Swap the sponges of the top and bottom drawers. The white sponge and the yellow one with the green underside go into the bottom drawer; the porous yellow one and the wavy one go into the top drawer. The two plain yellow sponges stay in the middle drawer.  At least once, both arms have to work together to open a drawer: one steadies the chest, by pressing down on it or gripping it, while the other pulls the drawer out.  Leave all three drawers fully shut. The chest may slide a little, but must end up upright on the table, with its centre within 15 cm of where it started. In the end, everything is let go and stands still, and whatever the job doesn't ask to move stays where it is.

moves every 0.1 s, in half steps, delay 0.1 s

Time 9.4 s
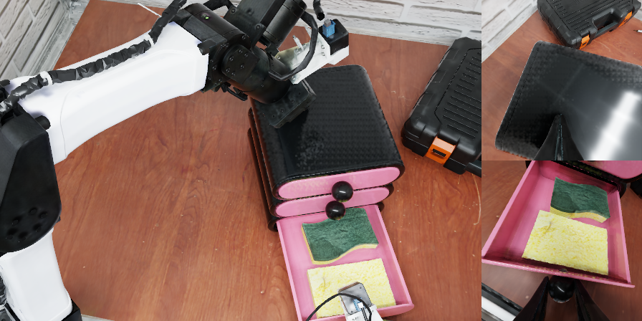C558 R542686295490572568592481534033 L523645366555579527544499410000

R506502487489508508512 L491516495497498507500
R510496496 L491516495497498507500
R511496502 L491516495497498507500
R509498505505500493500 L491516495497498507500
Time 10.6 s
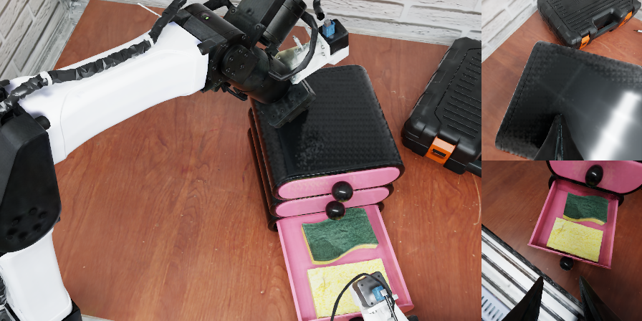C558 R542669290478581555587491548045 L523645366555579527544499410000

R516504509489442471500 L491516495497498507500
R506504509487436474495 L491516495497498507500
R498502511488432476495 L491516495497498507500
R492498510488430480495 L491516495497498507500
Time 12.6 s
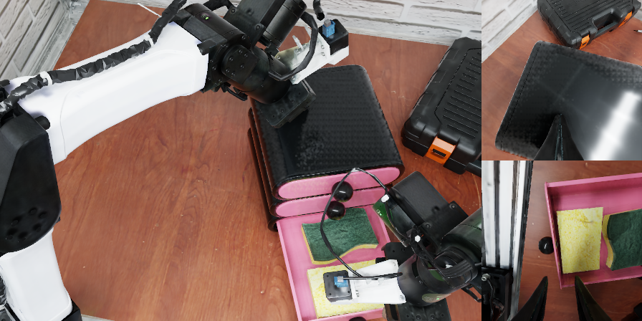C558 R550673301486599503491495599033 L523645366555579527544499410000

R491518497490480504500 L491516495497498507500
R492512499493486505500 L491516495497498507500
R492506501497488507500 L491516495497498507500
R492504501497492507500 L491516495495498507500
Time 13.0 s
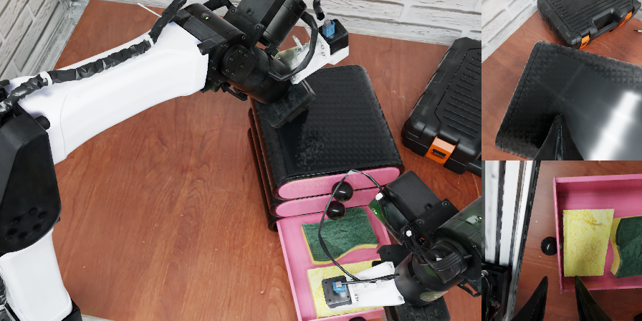C558 R550675300487599499485499599033 L523645366555579527544499410000

R492504501497494507500 L491516495497498507500
R492504501497494507500 L491516495497498507500
R492504499497494507500 L491516495495498507500
R494504499499494504500 L491516495497498507500
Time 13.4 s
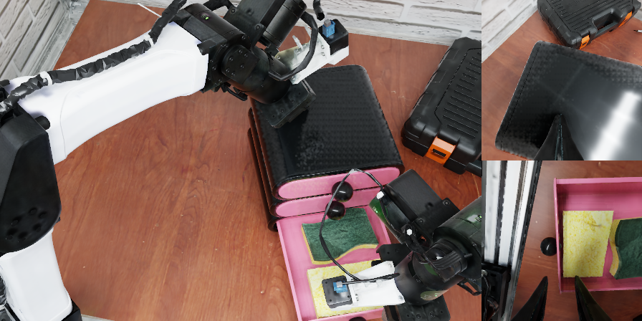C558 R549675301485599499484499599033 L523645366555579527544499410000

R496502499 L491516495497498507500
L491516495497498507500
L491516495497498507500
L491516495497498507500
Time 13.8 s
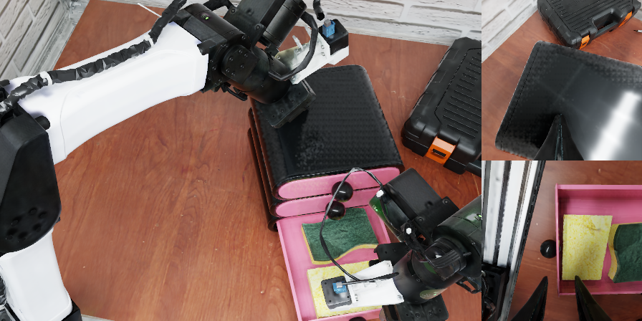C558 R548675301484599498482499598033 L523645366555579527544499410000

L491516495497498507500
L491516495497498507500
L491516495497498507500
L491516495497498507500
L491516495497498507500
L491516495497498507500
L491516495497498507500
R505522491494502499500 L491520495497498507500
R507542485487502498500 L491524495497498507500
R511544468485502496500 L491524495495498507500
R507532456487500498500 L491524495495498509500
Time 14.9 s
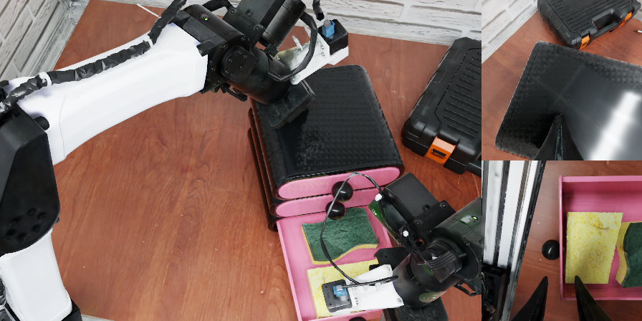C558 R550680298486599493483505598033 L523645366556578527544500410000

R500512467 L491524495495498509500
R495502483 L491522495495498509500
R496512487 L491524495495498509500
R497526484 L491524495495498509500
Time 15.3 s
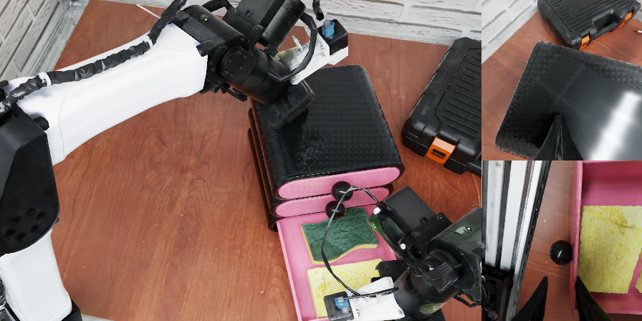C558 R551682296486599492483505598033 L523645366556578527544500410000

R497538484 L491522495495498509500
R497544484 L491524495495498509500
R499532484 L491524495495498509500
R499518484 L491524495495498509500
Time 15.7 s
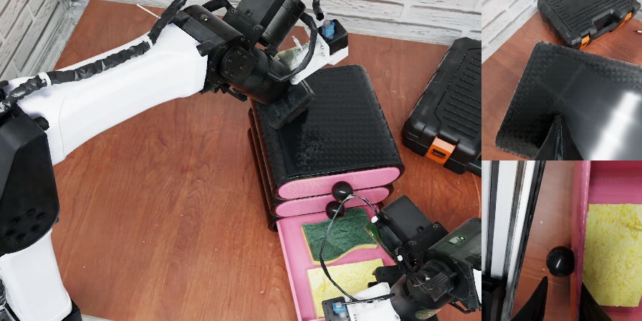C558 R550688296485599493483504599033 L523645366556578527544500410000

R500508486502500502500 L491524495495498509500
R500508490509500503500 L491522495495498509500
R499508494519500503500 L491524495495498509500
R498508498525500504500 L491524495495498509500
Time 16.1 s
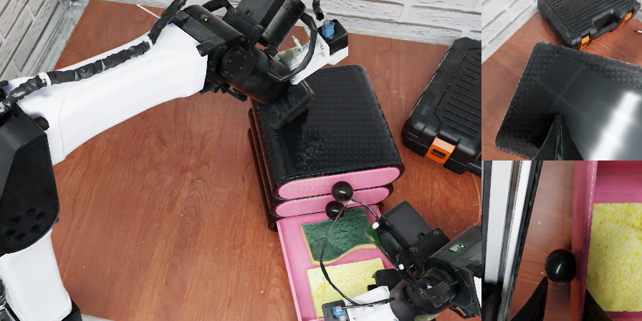C558 R550688296483599498483499599033 L523645366556578527544500410000

R498508502529500503500 L491524495495498509500
R499508506529502505500 L491524495495498509500
R501508506531502503500 L491524495495498509500
R501506506531502503500 L491522495495498509500
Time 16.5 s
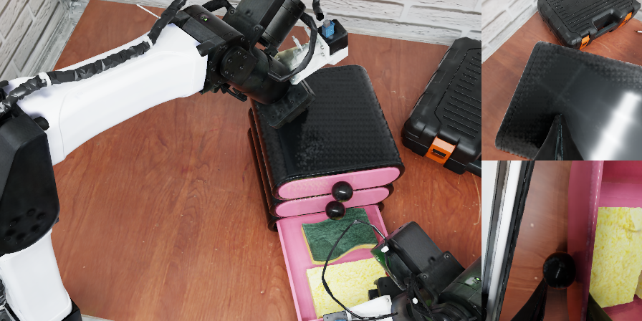C558 R550689298479597515483482597033 L523645366556578527544500410000

R503506506529502501500 L491524495495498509500
R503506504525502502500 L491524495495498509500
R504506501514502500500 L491522495495498509500
R504506497506502499500 L491524495495498509500
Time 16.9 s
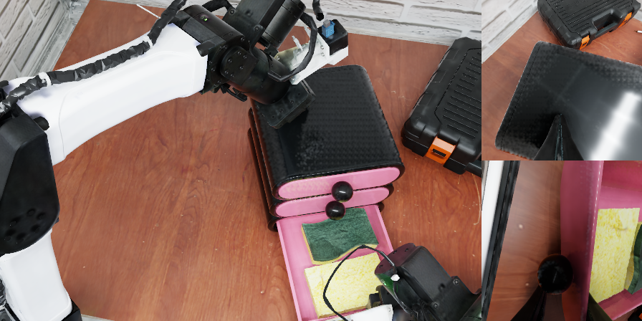C558 R549689299477593529484467593033 L523645366556578527544500410000

R507482491493500495500 L491524495495498509500
R508460486483500493500 L491524495495498509500
R506430487474500492500 L491524495495498509500
R505414483466500494500 L491522495495498509500
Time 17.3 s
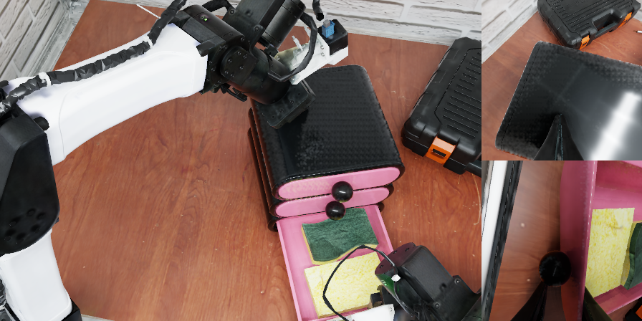C558 R549684299479595525484472595033 L523645366556578527544500410000

R506418479464498492500 L491524495495498509500
R500452500466496492533 L491524495495498509500
R495484517470494491533 L491524495495498509500
R489502530477496494519 L491524495495498509500
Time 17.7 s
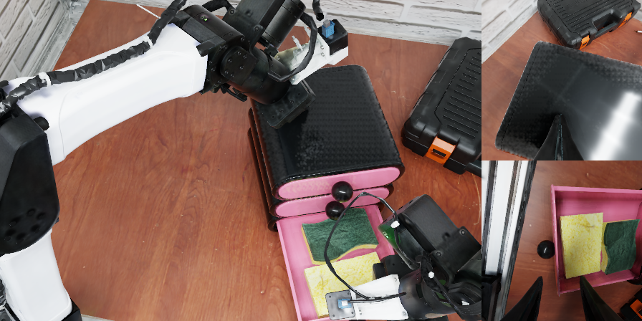C558 R549675301483598510485487598065 L523645366556578527544500410000

R482502536486494498500 L491524495495498509500
R479490532494494503500 L491522495495498509500
R479490530497494505519 L491524495495498509500
R482492525497496505519 L491524495495498509500
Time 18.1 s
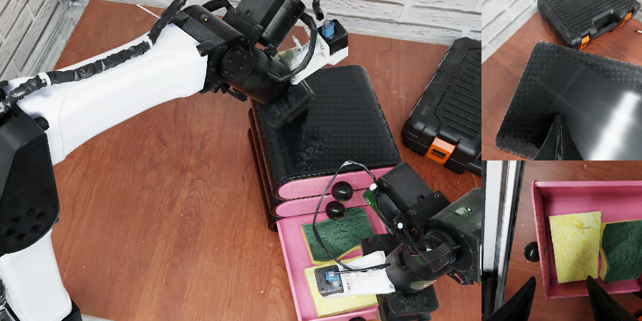C558 R547676306485599502484495599073 L523645366556578527544500410000

R486494525498496502511 L491524495495498509500
R486492523 L491524495495498509500
R486492523498496502500 L491524495495498509500
R486492523 L491522495495498509500
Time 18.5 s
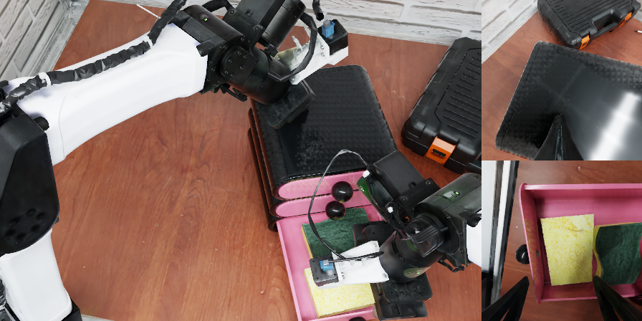C558 R546677309485599500484497599084 L523645366556578527544500410000

R486494525 L491522495495498509500
R489494516 L491524495495498509500
R492492512 L491524495495498509500
R491492508 L491524495495498509500
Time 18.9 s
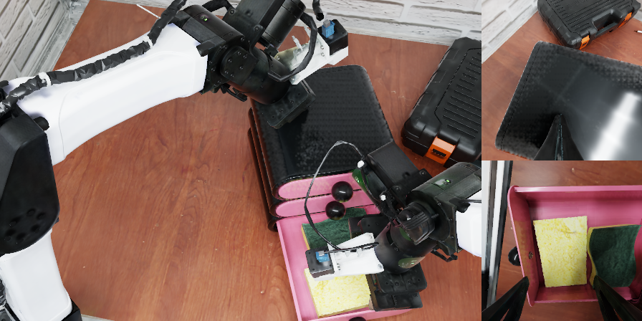C558 R545677311485599499484499599084 L523645366556578527544500410000

R491490508 L491522495495498509500
R491490508 L491524495495498509500
R491490508 L491522495495498509500
R493492505 L491524495495498509500
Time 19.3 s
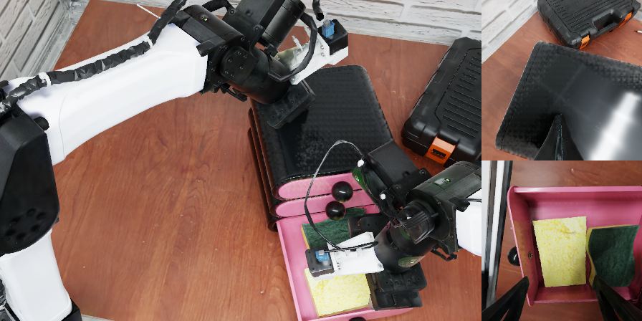C558 R544677312484599500483498599084 L523645366556578527544500410000

R496496503 L491524495495498509500
L491524495495498509500
L491524495495498509500
L491522495495498509500
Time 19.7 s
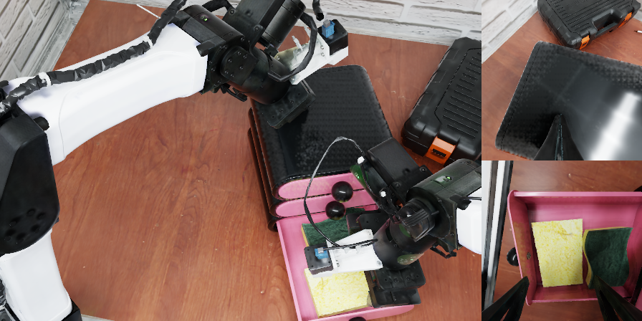C558 R544676312484599500483497598084 L523645366556578527544500410000

L491524495495498509500
L491524495495498509500
L491524495495498509500
R506516501500494500500 L491524495495498509500
R511532504502490500500 L491522495495498509500
R511546502502490500500 L491524495495498509500
R510554496502492500500 L491522495495498509500
R505540495 L491522495495498509500
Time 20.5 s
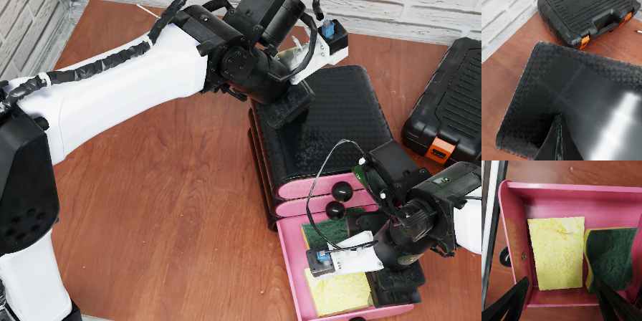C558 R545681312484599499479497598084 L523645366556578527544500410000

R502524500 L491524495495498509500
R500512502 L491524495495498509500
R504510497 L491524495495498509500
R505510493 L491524495495498509500
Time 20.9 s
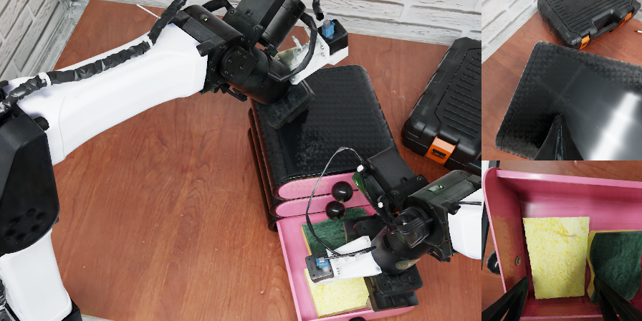C558 R545682313483599501477495597084 L523645366556578527544500410000

R507510493 L491524495495498509500
R505520495 L491524495495498509500
R502526500 L491524495495498509500
R502532500 L491524497495498509500
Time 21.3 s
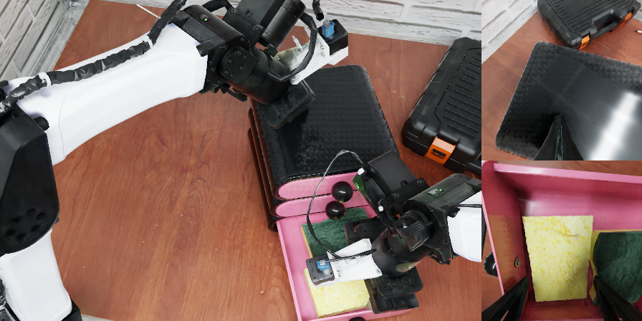C558 R545684313483599501477495597084 L523645366556578527544500410000

R502536500 L491524495495498509500
R503526495 L491522495495498509500
R505518491495502497500 L491524495495498509500
R506512489495502497500 L491524495495498509500
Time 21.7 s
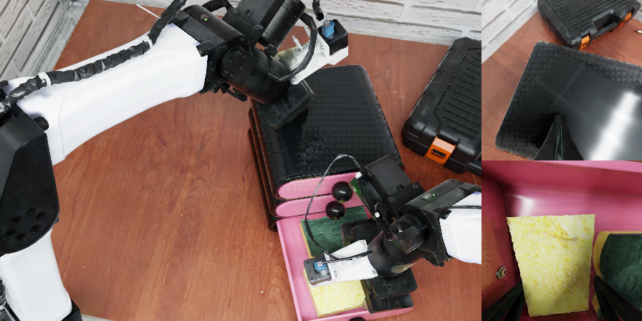C558 R545687314482598502477494597084 L523645366556578527544500410000

R506512489495502497500 L491524495495498509500
R508512490495502497500 L491524495495498509500
R506512489495502497500 L491522495495498509500
R506512489495500497460 L491522495495498509500
R506512489495500497460 L491524495495498509500
R507512493495502497460 L491524495495498509500
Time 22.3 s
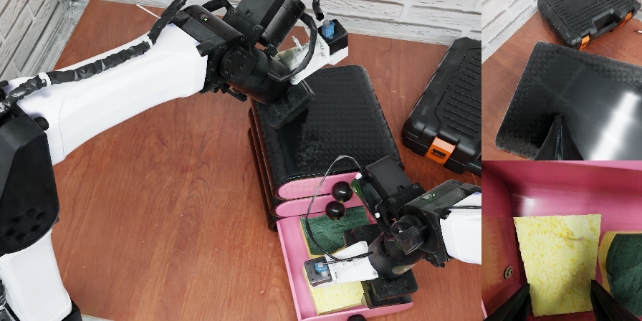C558 R545688314482598501477495597064 L523645366556578527544500410000

R505510493497502496460 L491524495495498509500
R505510493497500496460 L491524495495498509500
R505510493497500496460 L491522495495498509500
R507490495 L491524495495498509500
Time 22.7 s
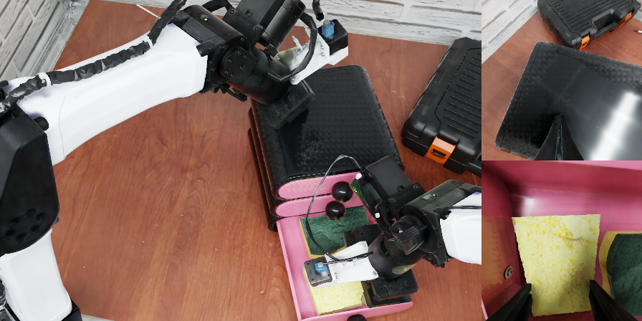C558 R545688314482598501477495597064 L523645366556578527544500410000

R507470495 L491522495495498509500
R506438497 L491522495495498509500
R504404501 L491524495495498509500
R499390508 L491524495495498509500
R501394506 L491522495495498509500
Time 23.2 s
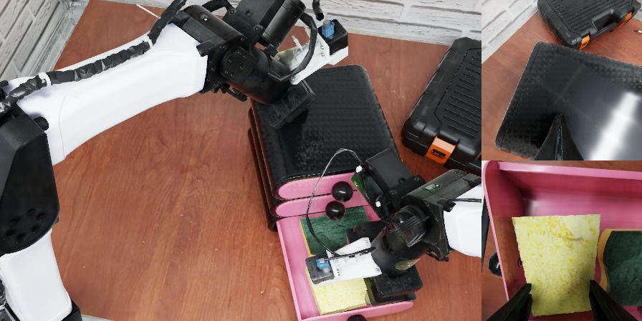C558 R544679314483599500477497597064 L523645366556578527544500410000

R508430497 L491524495495498509500
R511458492 L491524495495498509500
R507472495 L491522495495498509500
R502472502 L491524495495498509500
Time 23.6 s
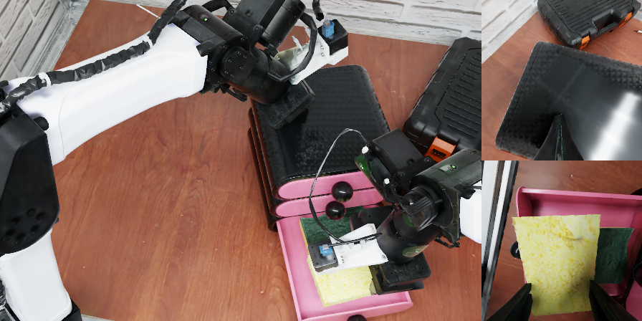C558 R545674313484599497477499597064 L523645366556578527544500410000

R501472506 L491524495495498509500
R499474508506502501490 L491524495495498509500
R499482506 L491524495495498509500
R501492504 L491524495495498509500
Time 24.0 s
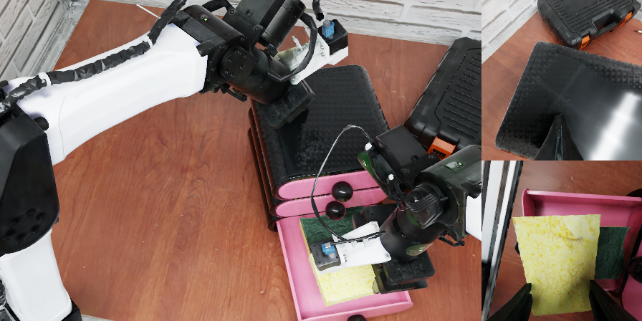C558 R545671313483599500477497597064 L523645366556578527544500410000

L491522495495498509500
L491524495495498509500
L491522495495498509500
L491524495495498509500
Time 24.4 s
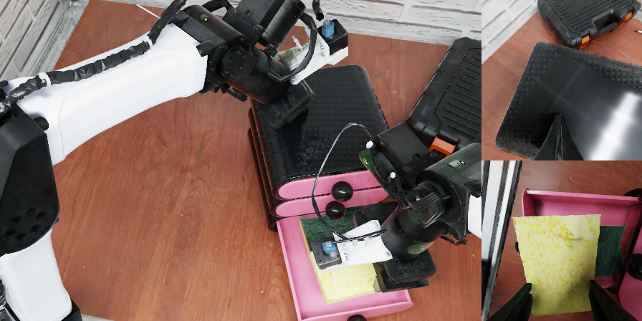C558 R545671313484599500477497597064 L523645366556578527544500410000

L491522495495498509500
R512496500500508502490 L491524495495498509500
R526492500500516502490 L491524495495498509500
R552486497498530502490 L491524495495498509500
R573486489496538501490 L491522495495498509500
R586492479492544499490 L491524495495498509500
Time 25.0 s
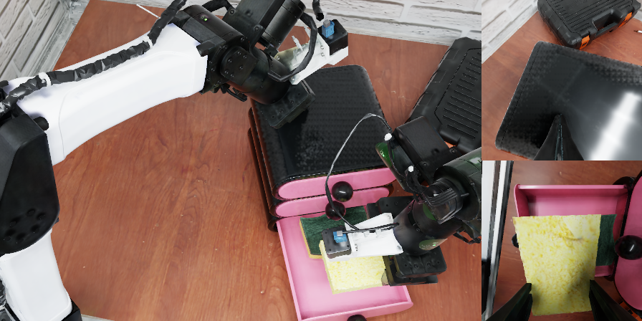C558 R552667316483598505491493599064 L523645366556578527544500410000

R588498471490546500490 L491524495495498509500
R588504467488546500490 L491524495495498509500
R585508465488546500490 L491522495495498509500
R581516464488546502490 L491524495495498509500
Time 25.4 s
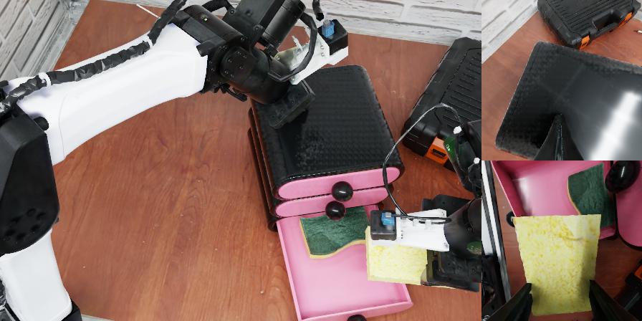C558 R569665313485598509521494598064 L523645366556578527544500410000

R577522462489546504490 L491524495495498509500
R568534462490546504490 L491524495495498509500
R561540463491544506490 L491522495495498509500
R549554465493544505490 L491524495495498509500
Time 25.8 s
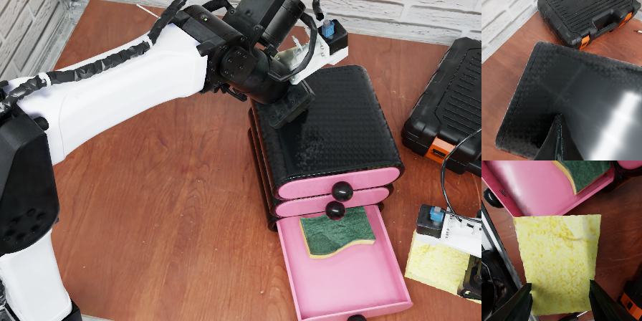C558 R581668309487599509543497590064 L523645366556578527544500410000

R544560472495546507490 L491522495495498509500
R529574481497546507490 L491524495495498509500
R520582488501546506490 L491524495495498509500
R508588497503542504490 L491524495495498509500
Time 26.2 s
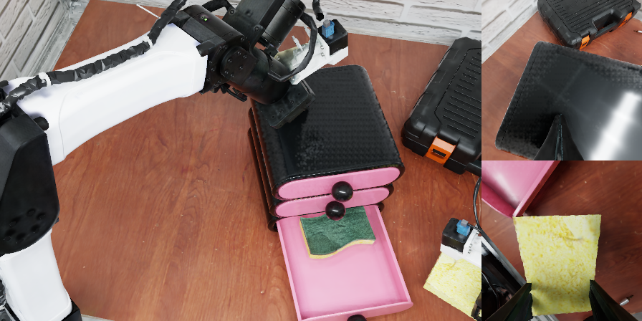C558 R588678303488599508565502576064 L523645366556578527544500410000

R505588503505538503490 L491524495495498509500
R504574513507528503490 L491524495495498509500
R503566516506518501490 L491522495495498509500
R503544518506510501490 L491522495495498509500
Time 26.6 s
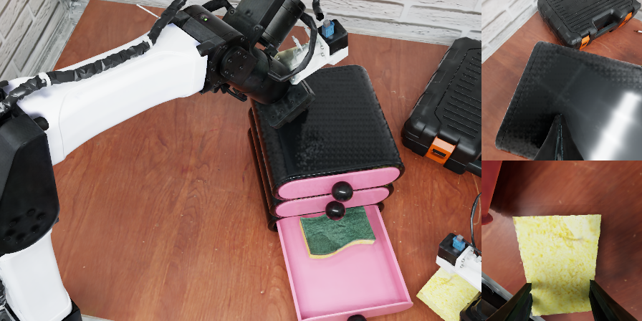C558 R588690301489599509575503566064 L523645366556578527544500410000

R500526514506504501490 L491524495495498509500
R500514510506502501528 L491524495495498509500
R496512503502500502528 L491524495495498509500
R495514497500500502525 L491524495495498509500
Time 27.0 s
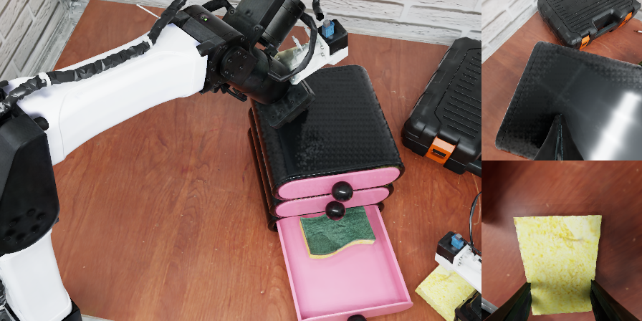C558 R589691304490599512576500564090 L523645366556578527544500410000

R495514493 L491524495495498509500
R495512493 L491522495495498509500
R495506497 L491522495495498509500
R497490492 L491522495495498509500
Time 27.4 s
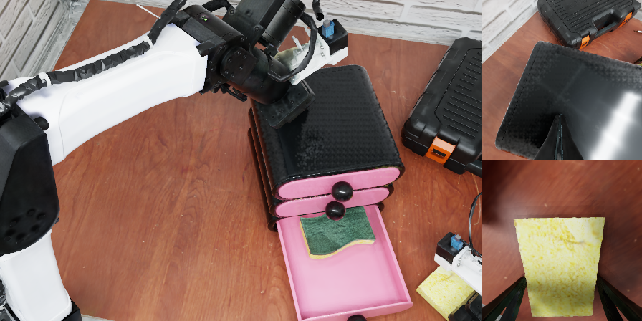C558 R588692303490599512577500564091 L523645366556578527544500410000

R497476492 L491524495495498509500
R497448494 L491524495495498509500
R496424501 L491524495495498509500
R498420502 L491524495495498509500
R495432493 L491522495495498509500
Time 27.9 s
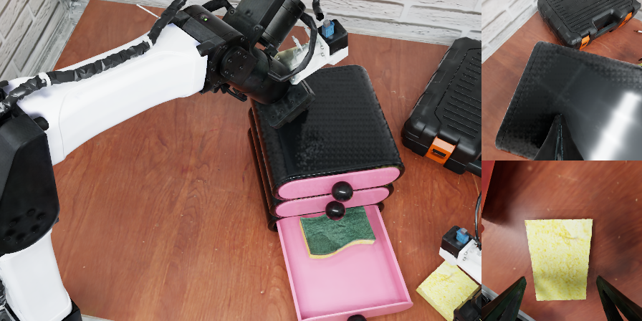C558 R589683305490598515577498564091 L523645366556578527544500410000

R493462483492500503500 L491524495495498509500
R493480483492500503500 L491524495495498509500
R496488487494500503500 L491524495495498509500
R497488494 L491524495495498509500
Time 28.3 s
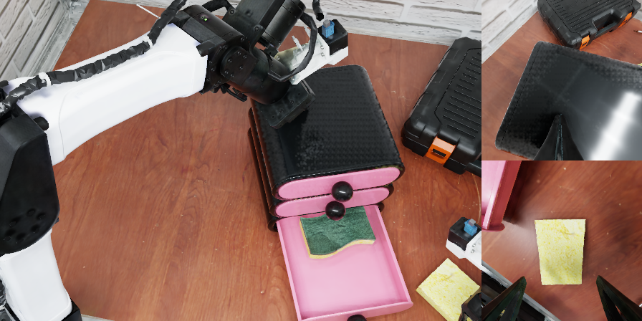C558 R588680303490599512577500564091 L523645366556578527544500410000

R498488500 L491522495495498509500
R498488502 L491522495495498509500
R499490504 L491524495495498509500
R498494502 L491524495495498509500
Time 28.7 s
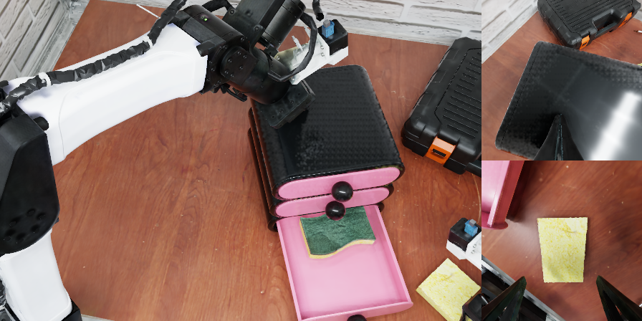C558 R588679303489599511577501564091 L523645366556578527544500410000

R498496500 L491524495495498509500
L491522495495498509500
L491524495495498509500
L491522495495498509500
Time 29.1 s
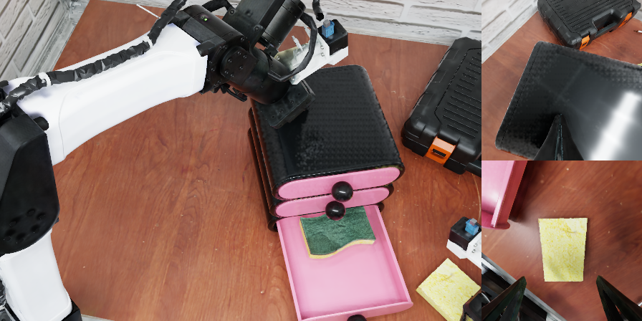C558 R588679303489599511577501564091 L523645366556578527544500410000

L491524495495498509500
R489494506504492497495 L491524495495498509500
R477488510510484496495 L491524495495498509500
R456480518517474493487 L491524495495498509500
R441474522521466492490 L491522495495498509500
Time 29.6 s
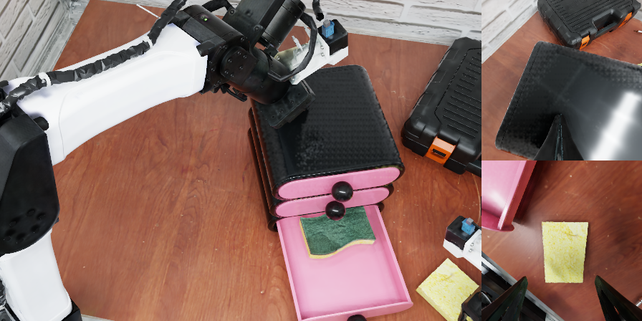C558 R585677304488598515572498569083 L523645366556578527544500410000

R433474526525462490485 L491522495495498509500
R436476529526462487489 L491524495495498509500
R437478533528464485484 L491524495495498509500
R436478539532466486489 L491524495495498509500
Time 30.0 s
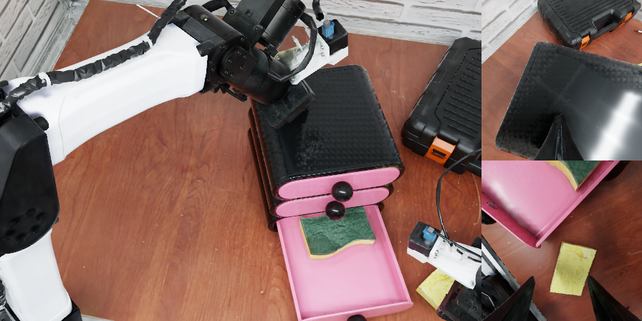C558 R572673305486597521551488585063 L523645366556578527544500410000

R435480546534466486484 L491524495495498509500
R432482550536466488489 L491522495495498509500
R430484555538466487483 L491524495495498509500
R429488559539464489489 L491524495495498509500
